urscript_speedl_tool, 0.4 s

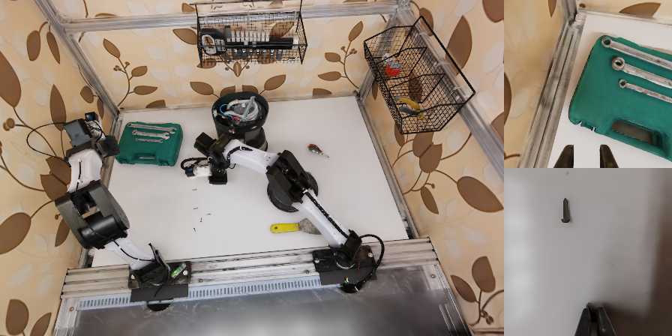R -165 941 506, -27 96 -3, -12 0 99, 5. L -523 782 573, -19 71 67, 97 1 26, 19. Camera 956, -2 86 52, 100 2 0

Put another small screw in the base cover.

speedl(in_tool([0.019, -0.011, -0.103, -0.01, 0.01, 0.00]), a=5) # right
rq_move(255) # right
speedl(in_tool([0.000, 0.000, 0.000, 0.00, 0.00, 0.00]), a=5) # left
rq_move(204) # left
